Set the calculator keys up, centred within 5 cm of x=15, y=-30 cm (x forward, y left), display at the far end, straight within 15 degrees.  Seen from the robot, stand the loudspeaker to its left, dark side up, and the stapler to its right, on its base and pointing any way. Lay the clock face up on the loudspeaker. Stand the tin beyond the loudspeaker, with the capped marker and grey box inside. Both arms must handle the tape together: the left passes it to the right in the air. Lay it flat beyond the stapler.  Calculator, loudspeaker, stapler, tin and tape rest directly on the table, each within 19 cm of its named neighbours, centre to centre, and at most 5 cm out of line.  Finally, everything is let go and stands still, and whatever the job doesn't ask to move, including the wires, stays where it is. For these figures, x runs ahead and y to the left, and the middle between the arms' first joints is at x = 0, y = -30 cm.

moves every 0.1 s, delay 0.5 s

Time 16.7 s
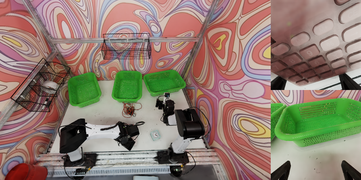C551 R555700387498535594600505500091 L478720303501600500587500450091

L503498499498493502500
L501498499498495502500
L499498498498496502500
L498498498498498502500
L498498498498498502500
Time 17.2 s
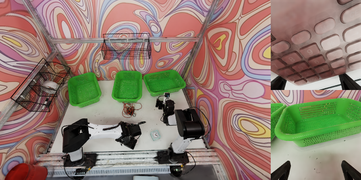C551 R555700387498535594600505500091 L481720303501600501592500460091

L498498498498499502500
L497498497498499502500
L497498497
L497499497
L498499498
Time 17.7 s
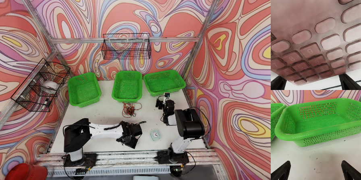C551 R555700387498535594600505500091 L482720304501600501593500463091

L497500498
L498500499
hold
hold
hold
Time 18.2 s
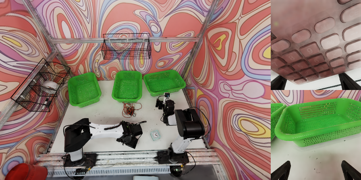C551 R555700387498535594600505500091 L482720303501600500593499464091

hold
R494495492497498499500 L499494498
R489489483493495498500 L497489495
R483482473489493497500 L495476497
R478480465486491497500 L495464500
